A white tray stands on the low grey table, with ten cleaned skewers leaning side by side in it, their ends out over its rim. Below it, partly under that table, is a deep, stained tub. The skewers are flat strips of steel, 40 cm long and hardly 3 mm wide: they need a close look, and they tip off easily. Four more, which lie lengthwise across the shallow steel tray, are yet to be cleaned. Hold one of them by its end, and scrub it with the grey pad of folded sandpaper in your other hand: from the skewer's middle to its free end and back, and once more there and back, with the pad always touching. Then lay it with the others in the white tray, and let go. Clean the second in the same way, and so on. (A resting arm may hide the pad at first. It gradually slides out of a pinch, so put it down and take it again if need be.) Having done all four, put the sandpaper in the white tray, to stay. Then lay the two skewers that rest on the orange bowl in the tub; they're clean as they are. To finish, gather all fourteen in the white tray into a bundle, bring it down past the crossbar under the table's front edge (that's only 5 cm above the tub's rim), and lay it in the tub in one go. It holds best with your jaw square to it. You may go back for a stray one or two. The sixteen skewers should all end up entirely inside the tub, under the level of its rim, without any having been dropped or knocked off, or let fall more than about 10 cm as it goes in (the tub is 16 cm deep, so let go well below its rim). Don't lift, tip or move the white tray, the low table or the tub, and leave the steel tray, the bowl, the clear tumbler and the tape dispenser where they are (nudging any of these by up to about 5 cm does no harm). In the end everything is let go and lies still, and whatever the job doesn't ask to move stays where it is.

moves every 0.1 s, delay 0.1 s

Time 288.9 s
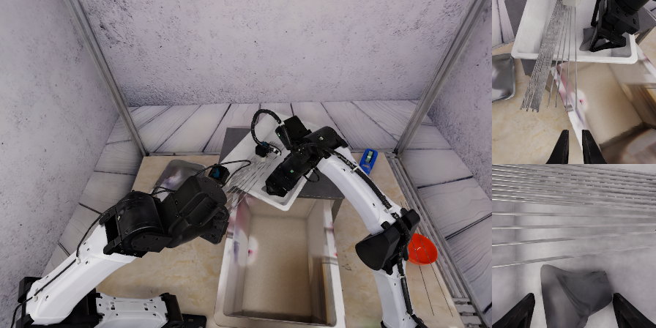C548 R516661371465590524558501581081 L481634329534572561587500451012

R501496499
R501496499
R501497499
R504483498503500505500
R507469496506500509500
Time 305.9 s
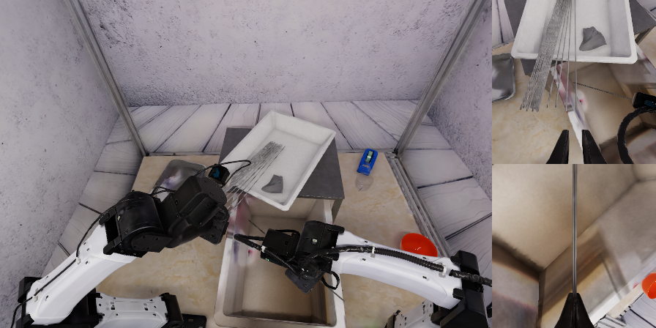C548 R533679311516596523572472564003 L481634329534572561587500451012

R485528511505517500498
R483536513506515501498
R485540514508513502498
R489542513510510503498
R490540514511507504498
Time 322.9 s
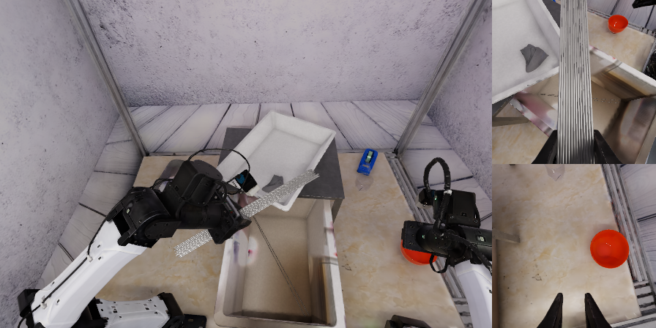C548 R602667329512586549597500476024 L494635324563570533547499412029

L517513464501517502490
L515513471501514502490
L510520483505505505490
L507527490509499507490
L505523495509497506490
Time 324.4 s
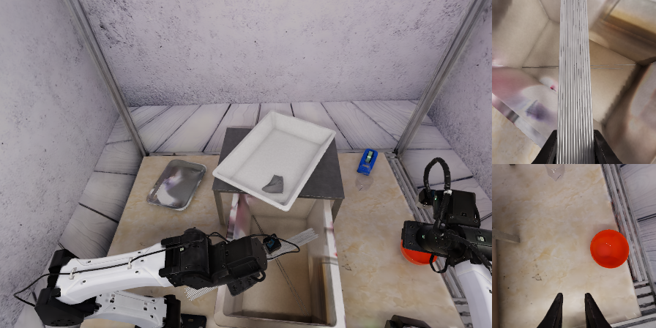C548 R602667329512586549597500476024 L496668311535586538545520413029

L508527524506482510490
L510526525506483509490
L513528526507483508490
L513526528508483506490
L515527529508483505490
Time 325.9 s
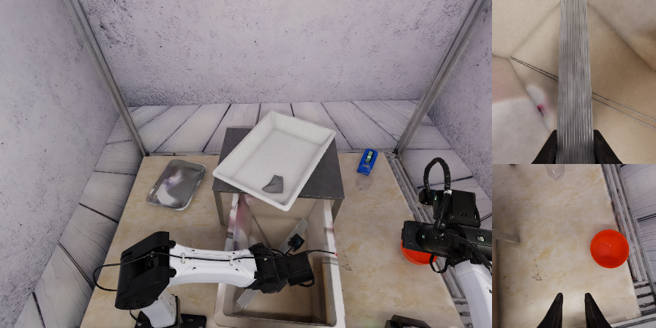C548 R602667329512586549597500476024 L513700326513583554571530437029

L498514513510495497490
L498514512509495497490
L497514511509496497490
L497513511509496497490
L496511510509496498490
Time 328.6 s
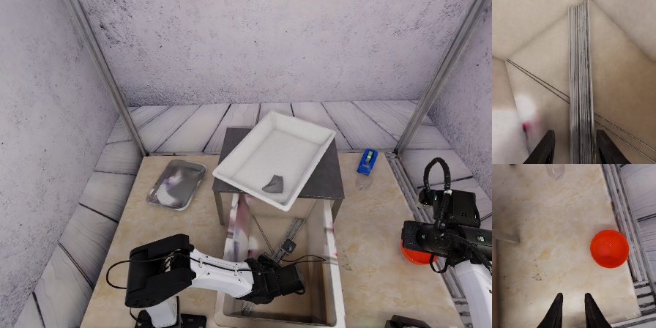C548 R602667329512586549597500476024 L513711331519572567579529446039

hold
hold
L502500499
L502499499499501499512
L503499499500501499512
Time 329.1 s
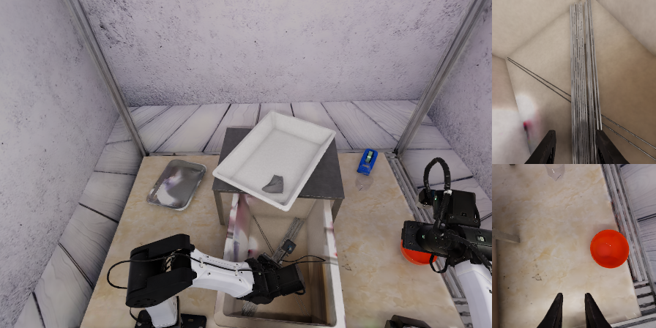C548 R602667329512586549597500476024 L513711331518572567579530447040

L502500499500501499507
L502500499
hold
hold
L501486494497501498500
L500473488495502497500
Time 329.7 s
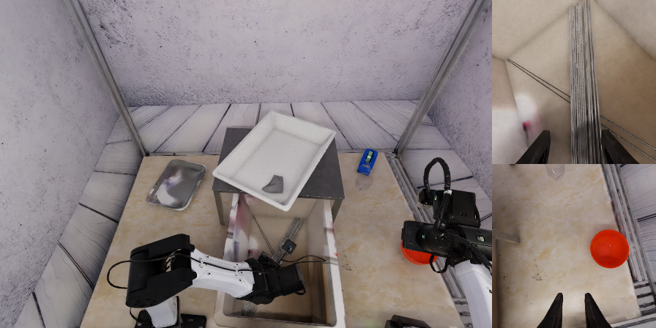C548 R602667329512586549597500476024 L513711331519572567579529446049

L499454480491502495500
L499440476489502493500
L494437473487502494500
L487442472486502497500
L475449475486502500500
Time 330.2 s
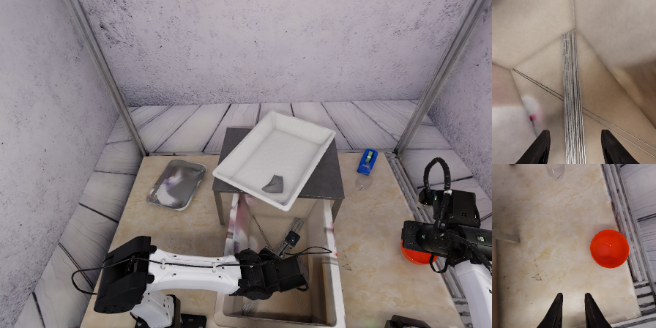C548 R602667329512586549597500476024 L517690324530575559579515441049

L466451478486502501500
L451458488488501502500
L442463497490500502500
L439477505492499503500
L443486509494499504500
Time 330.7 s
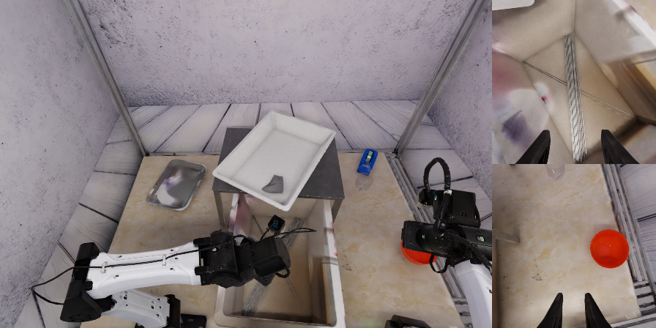C548 R602667329512586549597500476024 L505670320536579549579502439049

L450492508496501504500
L454495508496502504500
L457497507497503504500
L462500505497503504500
L469502502497504504500
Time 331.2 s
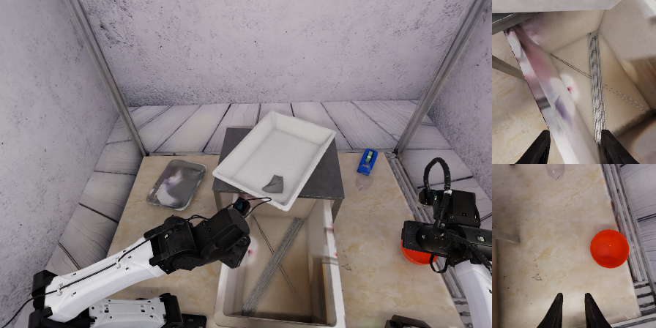C548 R602667329512586549597500476024 L487663326534580549583499444049

L481505498497505504500
L485506497497505504500
L486505498497504503500
L484503500498503502500
L485501499498503501500
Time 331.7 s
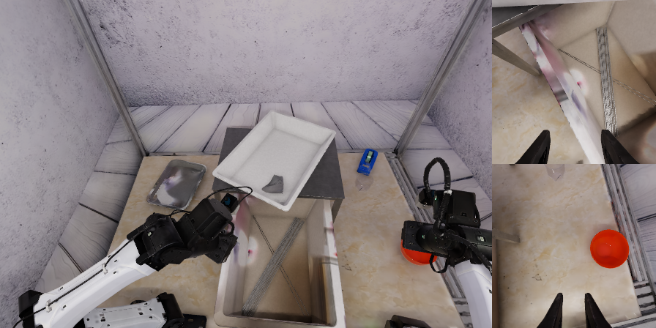C548 R602667329512586549597500476024 L480662328533582547582500443049

L488501498498503501500
L490501498498503501500
L490500498499503500500
L490499498
L492499498
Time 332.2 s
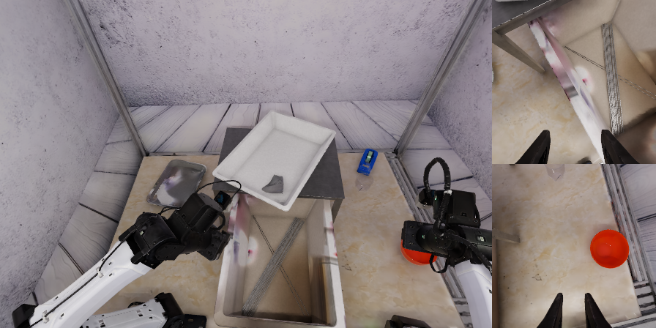C548 R602667329512586549597500476024 L475662329532583546582500443049

L496500497
L498502496
L499502496
L498502497
L498502497
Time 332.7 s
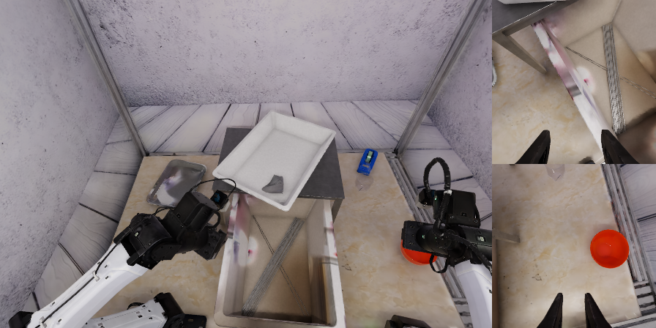C548 R602667329512586549597500476024 L474662329533582546581500442049

L498502497
L499501498
L499502499
L499502500
L499502500
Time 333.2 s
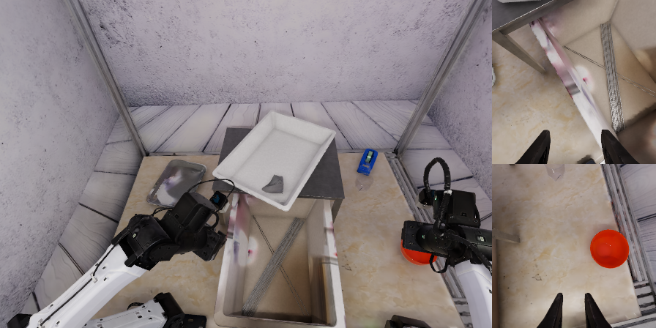C548 R602667329512586549597500476024 L474662329534582545581500441049

hold
hold
hold
hold
hold
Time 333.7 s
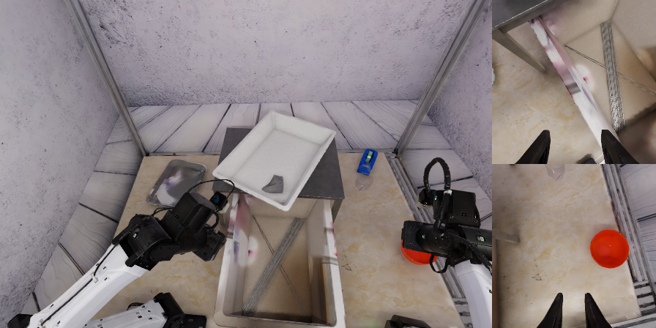C548 R602667329512586549597500476024 L474662329533583545581500441049

hold
hold
hold
hold
hold
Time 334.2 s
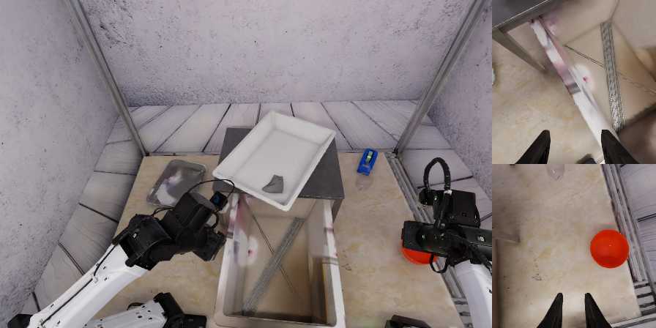C548 R602667329512586549597500476024 L474662329533583545581500441049

hold
hold
hold
hold
hold
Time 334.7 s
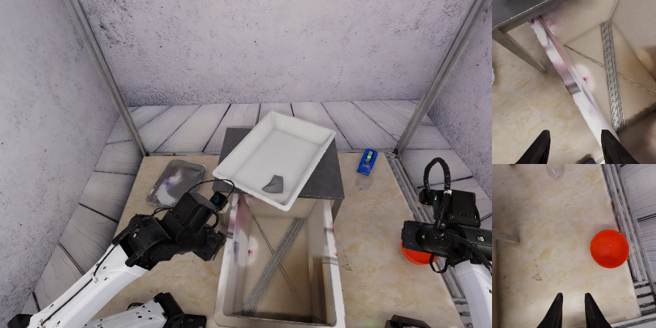C548 R602667329512586549597500476024 L474662329533583545581500441049

done
